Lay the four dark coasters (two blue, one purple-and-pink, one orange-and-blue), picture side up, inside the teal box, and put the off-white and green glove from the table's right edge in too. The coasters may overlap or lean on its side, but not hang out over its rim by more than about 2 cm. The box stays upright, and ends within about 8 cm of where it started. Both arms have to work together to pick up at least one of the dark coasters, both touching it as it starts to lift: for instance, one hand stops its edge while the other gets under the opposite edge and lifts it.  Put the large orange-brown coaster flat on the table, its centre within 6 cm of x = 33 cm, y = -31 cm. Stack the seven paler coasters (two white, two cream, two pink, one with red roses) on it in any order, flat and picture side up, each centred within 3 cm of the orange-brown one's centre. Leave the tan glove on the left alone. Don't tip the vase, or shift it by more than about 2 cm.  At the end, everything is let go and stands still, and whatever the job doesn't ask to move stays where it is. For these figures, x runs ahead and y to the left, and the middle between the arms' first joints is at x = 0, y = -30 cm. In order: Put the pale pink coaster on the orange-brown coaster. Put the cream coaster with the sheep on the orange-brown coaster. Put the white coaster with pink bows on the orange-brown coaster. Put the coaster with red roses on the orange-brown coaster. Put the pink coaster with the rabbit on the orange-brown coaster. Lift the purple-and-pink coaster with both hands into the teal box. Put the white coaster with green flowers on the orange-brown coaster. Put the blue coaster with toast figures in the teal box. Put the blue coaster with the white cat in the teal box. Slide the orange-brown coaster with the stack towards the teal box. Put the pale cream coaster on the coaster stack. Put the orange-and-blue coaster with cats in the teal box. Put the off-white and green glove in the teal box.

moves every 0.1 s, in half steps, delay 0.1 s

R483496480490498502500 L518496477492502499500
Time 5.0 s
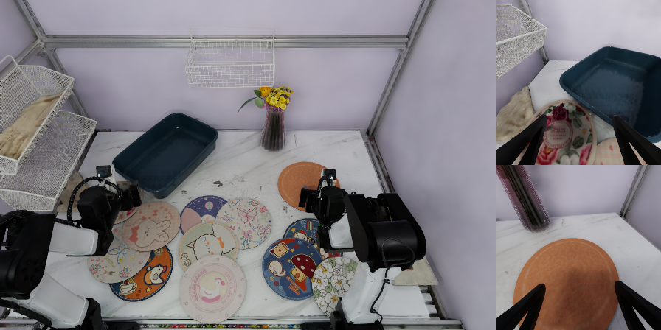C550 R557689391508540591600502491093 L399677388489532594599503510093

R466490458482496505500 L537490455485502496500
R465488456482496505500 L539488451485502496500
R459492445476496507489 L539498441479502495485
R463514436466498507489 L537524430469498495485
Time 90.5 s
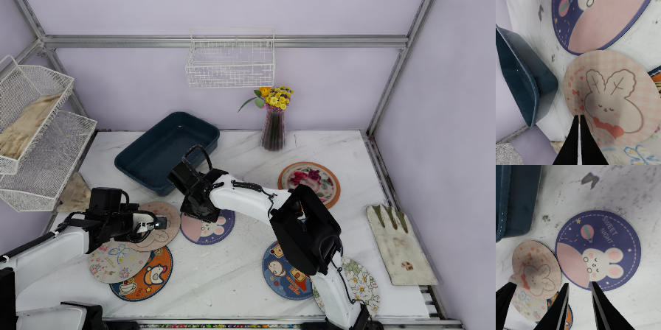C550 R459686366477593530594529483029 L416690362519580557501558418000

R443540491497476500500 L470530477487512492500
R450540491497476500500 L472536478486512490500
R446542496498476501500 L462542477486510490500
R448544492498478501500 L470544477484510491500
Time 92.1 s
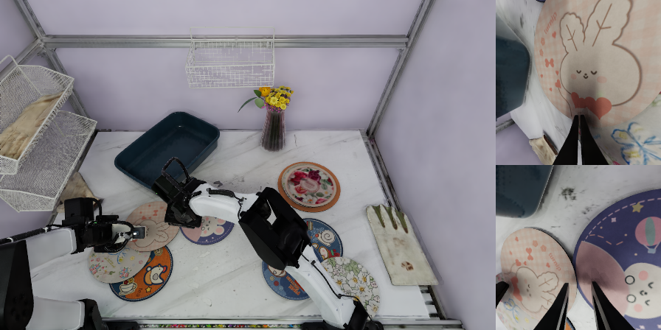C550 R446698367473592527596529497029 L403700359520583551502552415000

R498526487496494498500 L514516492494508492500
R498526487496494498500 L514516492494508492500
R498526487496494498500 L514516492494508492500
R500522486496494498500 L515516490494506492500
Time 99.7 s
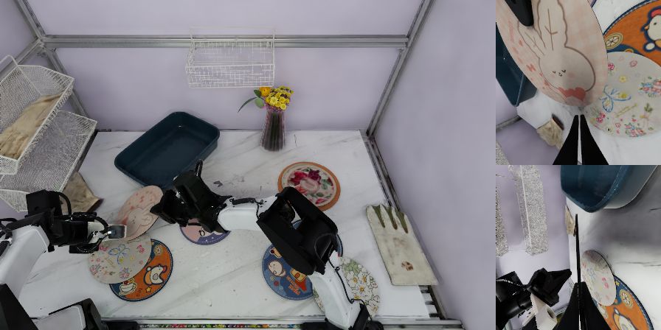C550 R429675362413544522545589498002 L400683349529584546501548412000

R529468521504508499498 L485472517513500505500
R524466520506506501498 L487472519513498505500
R518468519507506503498 L490476517513498505500
R509482513506504501498 L495484513509500503500
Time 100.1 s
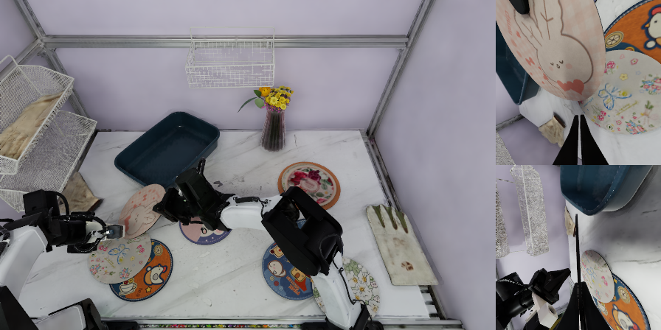C550 R432671364413544524544590498002 L399680350527583549500551414000

R502498503 L497492509
R502508499 L497498507
R502508499 L498500504
R499506498
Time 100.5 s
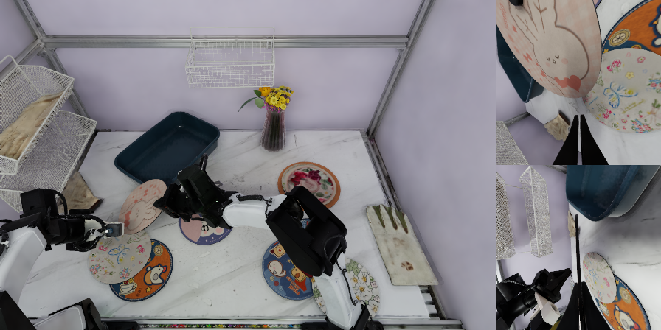C550 R433671365414544525545589499002 L399679351527581552500553415000

hold
hold
hold
hold
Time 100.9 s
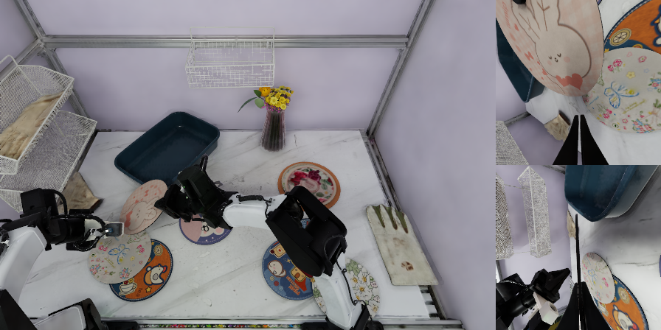C550 R433671365414544525545589499002 L398679351527582551500553415000

hold
R522496482501510502498 L512494506497492495500
R545494464501520502498 L523490516494482492500
R544490465501520502498 L523490516494482492500
R543466467504524509498 L525494519491476491500
R547456477508528514498 L522496521489470491500
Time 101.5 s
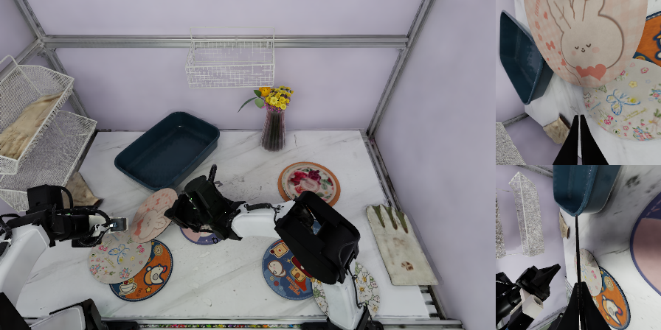C550 R440674359418547532548588495002 L402678353528581551507551415000

R569466474505534511498 L528496527490466490500
R549470486504528509498 L515498521493470493500
R549470493505528511498 L512500521493468493500
R560476495505532511498 L516502523491466491500
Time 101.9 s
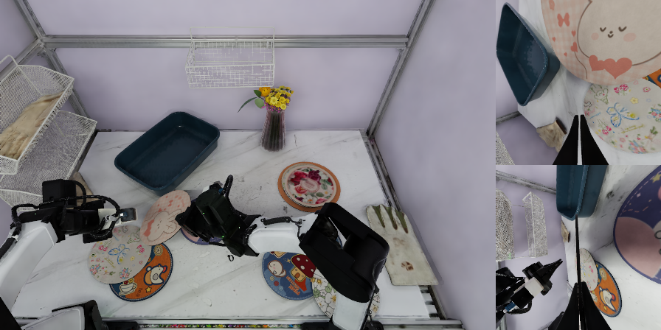C550 R450670354422545543546589491002 L407677356527582551519547414000

R581486490502536510498 L528502529491466491500
R557482494502528510498 L517500525494472495500
R556478503505528511498 L514498527495468493500
R564480504505530511498 L516500530495466493500
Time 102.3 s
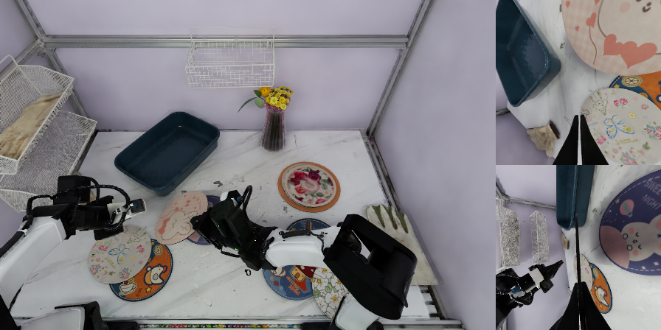C550 R462670352428543554543589487002 L412678358526583549531541414000

R583488501503534508498 L527500532494464492500
R561488504501528509498 L517500527495470493500
R561488511501528509498 L513500530497468492500
R572496513502532506498 L516500530497468492500
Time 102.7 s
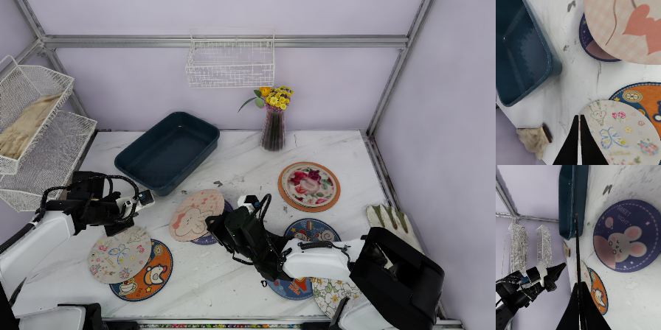C550 R472668351434540564539591483002 L416679361525584548543535417000

R590502510502536506498 L528504534496466491500
R571496514502530506498 L519500528498472494500
R571498521502530506498 L516500530498470494500
R576502522501532504498 L517502532498468494500
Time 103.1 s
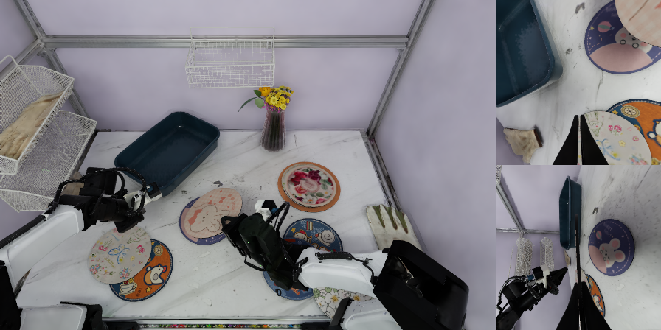C550 R483668352443538573535591480002 L421680364524585547554529421000

R594510522501536504498 L527504535497466492500
R570506517501528504498 L519504528499472496500
R570508520499528506498 L518502529500470493500
R574510522498530504498 L519504531500468493500
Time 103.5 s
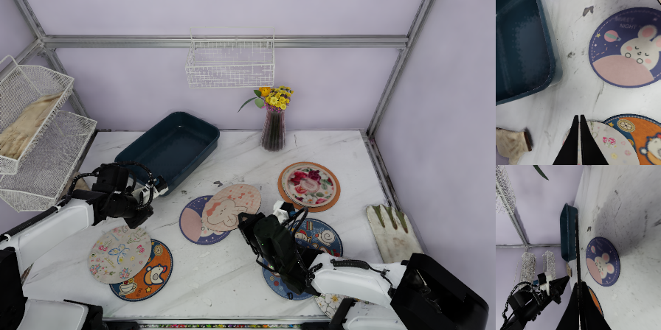C550 R495668354453536580531592477002 L425682367522586546564523427000

R592512526501534504498 L527508535499466491500
R570510520500528503498 L521506530500472493500
R568512521500526503498 L518506529500470493500
R570512527501528504498 L520508532500468493500
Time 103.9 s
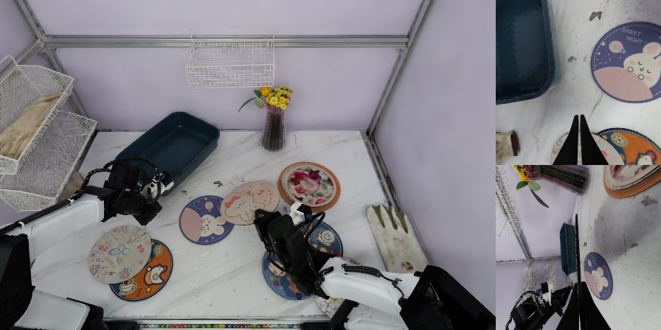C550 R506669358464535586527593474002 L430685370521586545573516434000

R586516533501534504498 L528512534499466491500
R563510524501526504498 L519508528501472494500
R560506527502524506498 L517510527500472493500
R564504533503526508498 L518512529500470493500
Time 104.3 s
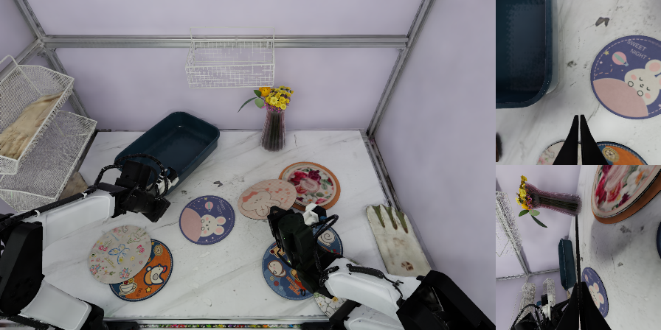C550 R518672362476536590523592470002 L434687373521587544581510443000

R580510542503532508498 L527520532499466491500
R554512528502522506498 L519514523501474494500
R549514532503522508498 L516518523500472493500
R552514539505524507498 L513520525500470493500
